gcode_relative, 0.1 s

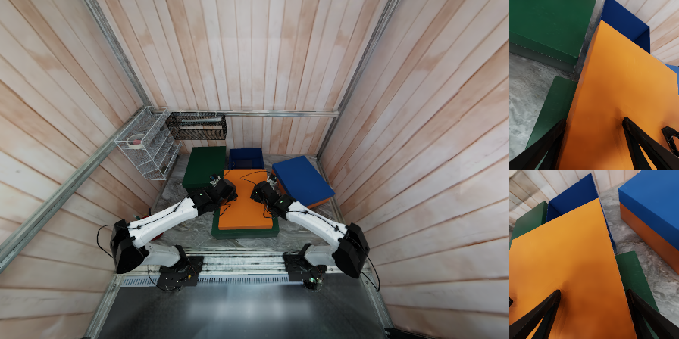R 297 -95 180, 72 18 -67, -12 -92 -38, 91. L 289 87 190, 67 -10 -74, 26 -90 36, 75. Camera -118 -50 874, 64 -1 -77, -1 -100 0

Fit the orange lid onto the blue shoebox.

T1 G91 G1 X14.3 Y0.5 Z0.0 A-0.1 B0.1 C0.2 S90.8
T2 G91 G1 X14.1 Y0.3 Z0.5 A0.1 B-0.1 C0.0 S74.3
